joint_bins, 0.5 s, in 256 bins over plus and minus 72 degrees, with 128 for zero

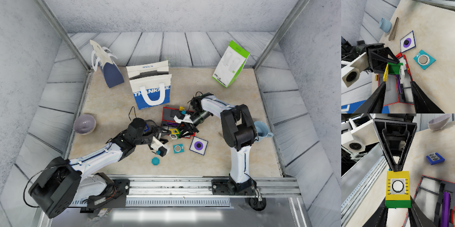R joints 23 127 85 -77 -63 -97, 248 -43 81, -53 75 -39, 84 39 -39, 36. L joints -38 81 31 13 33 79, 225 18 106, 21 -85 -49, -61 28 -74, 49. Camera 0 0 850, 43 0 -90, 0 -100 0

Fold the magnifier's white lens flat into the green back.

129 129 128 127 126 127 0 132 122 123 126 132 131 109
